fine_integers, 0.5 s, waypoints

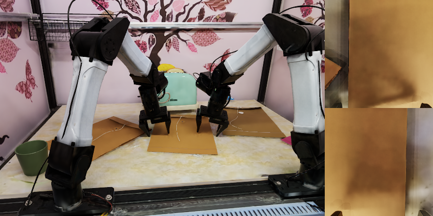R 324 -129 21, 19 14 -97, -24 -95 -19, 73. L 337 65 21, 14 -22 -97, -13 -97 20, 72. Camera -436 137 399, 93 -11 -34, -11 -99 0
32416,-12863,2076,-29390,3884,-2564,7251,33666,6461,2143,29136,-1716,2196,7179

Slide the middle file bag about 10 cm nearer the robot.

33137,-10511,2178,-28948,3710,-2828,7255,33089,4419,2212,29246,-1715,2073,7188
